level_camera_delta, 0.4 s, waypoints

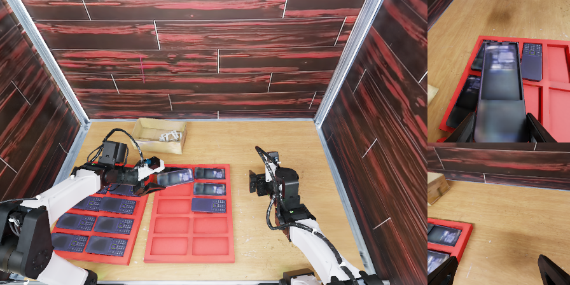R 167 718 456, -16 42 89, 98 0 17, 88. L -192 741 437, 77 60 22, 20 9 -98, 53. Camera 879, -1 77 63, 100 1 0

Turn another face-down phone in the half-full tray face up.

R499500499508491486501 L565475459439468452459
